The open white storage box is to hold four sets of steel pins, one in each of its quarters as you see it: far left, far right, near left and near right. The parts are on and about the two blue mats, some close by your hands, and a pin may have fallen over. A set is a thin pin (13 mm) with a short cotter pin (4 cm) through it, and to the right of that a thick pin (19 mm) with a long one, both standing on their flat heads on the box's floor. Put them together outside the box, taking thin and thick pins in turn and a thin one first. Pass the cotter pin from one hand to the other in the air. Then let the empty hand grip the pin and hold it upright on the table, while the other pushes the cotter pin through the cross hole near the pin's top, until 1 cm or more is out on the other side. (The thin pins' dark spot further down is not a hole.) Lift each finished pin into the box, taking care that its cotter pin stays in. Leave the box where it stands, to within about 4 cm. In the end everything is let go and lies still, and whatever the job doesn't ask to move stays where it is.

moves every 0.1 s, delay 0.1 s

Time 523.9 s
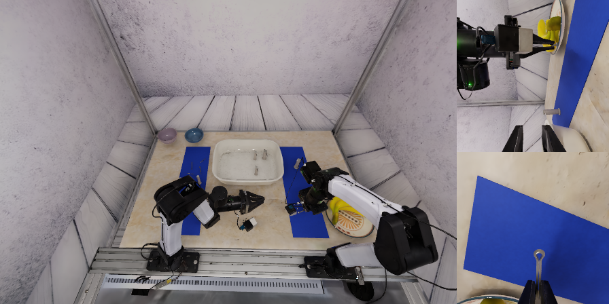C549 R577695339498600501466498594003 L533683344599504513496600499016

R477474513497514501500
R477473513497514502500 L514500502
R478474512497514502500 L527500504500500499500
R478474512497513501500 L535502506
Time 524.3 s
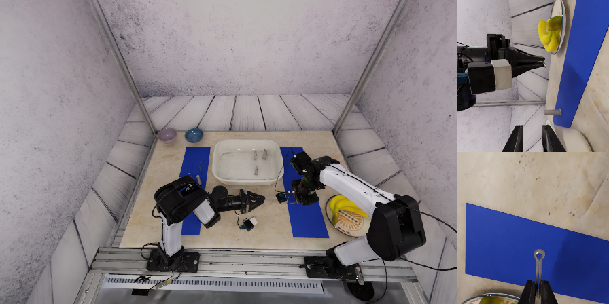C549 R569688345496600501477498597003 L535681345599503513497600501016

R485481507497510501500 L525510504
R494488501497507500500 L518514505497497502500
R500493497497504500500 L515513505497497502500
R501493497498503500500 L518511505497498502500
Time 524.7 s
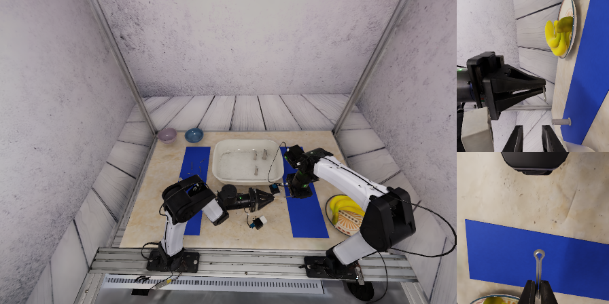C549 R564684349495600500485499599003 L543680345599501512499600502016

R500493499 L516509504498498501500
R500493500 L513509504498498502500
R500493501 L511512503498498502500
R500494501 L510512503497498502500
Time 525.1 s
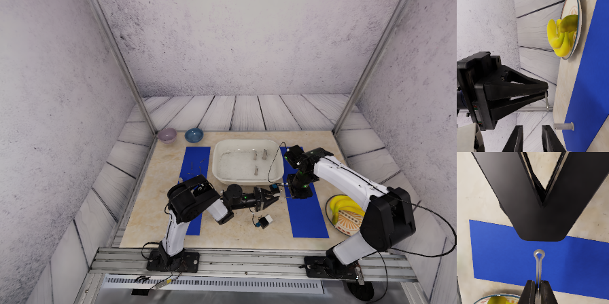C549 R564684348496600499486501599003 L548680346599499513500600502016

R500497500 L510512503498499502500
L510512503498499502500
L508511502498499502500
L505511501498499503500
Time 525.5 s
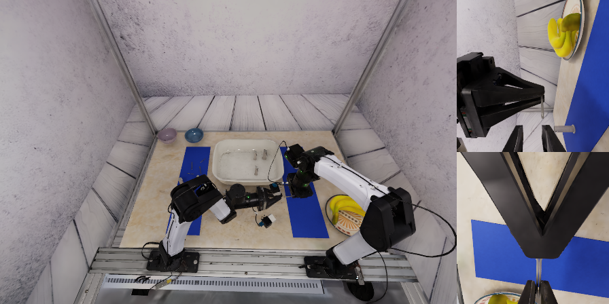C549 R564683348495600499487501599003 L551680347599499513501600502016

L502511500498499503500
L502511501498499503500
L502510501
L501509501
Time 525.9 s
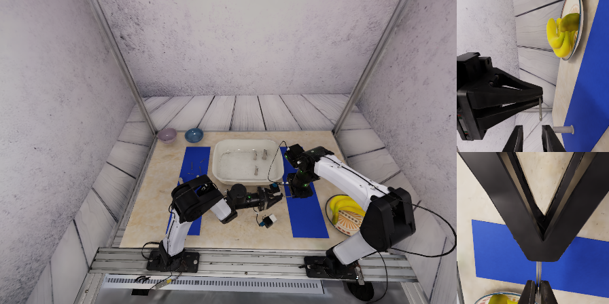C549 R564683348495600498487501599003 L552681347599500513500600501015

L501509500
L501507500
L501504500
hold
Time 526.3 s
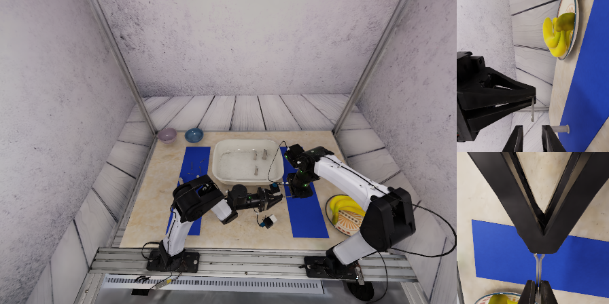C549 R564683348495600498487501599003 L552683347599502514498600500015

hold
hold
L505500500
L509500500
L511500500
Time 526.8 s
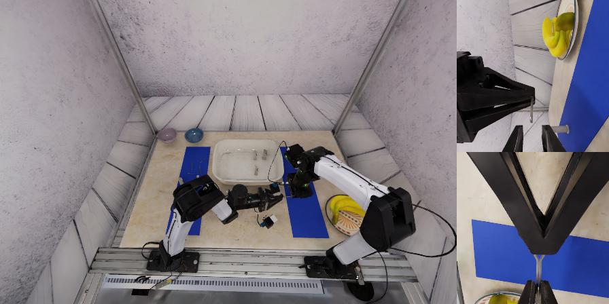C549 R564683348495600498487501599003 L553683347599502514498600500015

L508501500
L507502501
L507502501
L508501501
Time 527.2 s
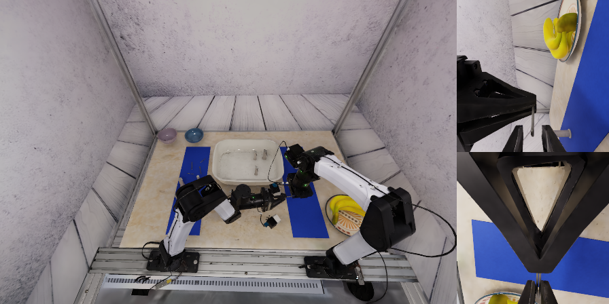C549 R564683348495600498487501599003 L556683347599501514499600500015

L507501501
L506501501
L503502501500500500495
L502502500500500500495
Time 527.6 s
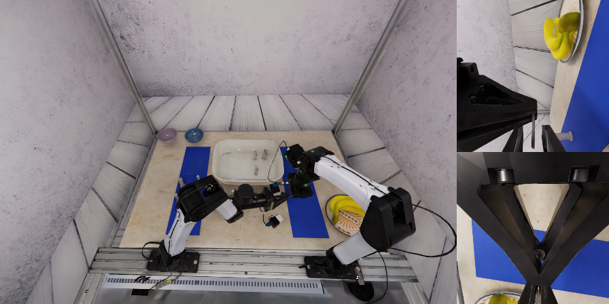C549 R564683348495600498487501599003 L558683348599501514499600500015

L500501500500500500495
L500499499500500500495
L500498500500500500495
L500500499500500500495
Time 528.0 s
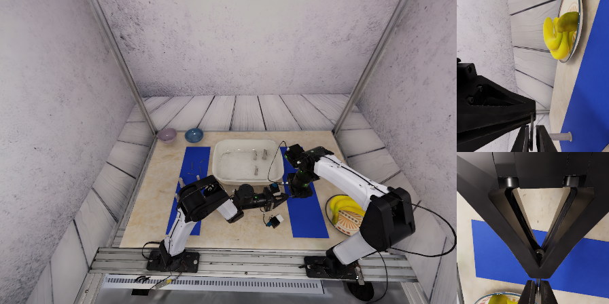C549 R564683348495600498487501599003 L558683348599501514499600500004

hold
hold
hold
L500499499500500500507
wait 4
R500499500500500500514
R500499500500500500512
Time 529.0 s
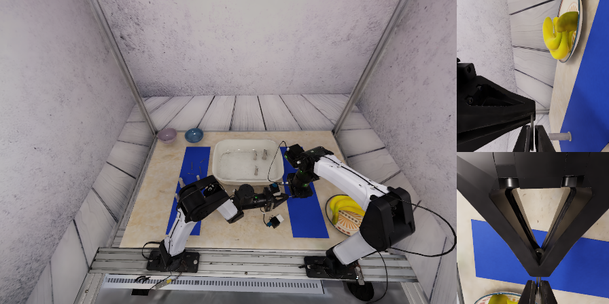C549 R564683348496600498487501599005 L558683348599502514498600500003

R500499500500500500507
L499499502
L499498502
L499498502
R502494500 L499498502
R503489500 L499498501
R505483500
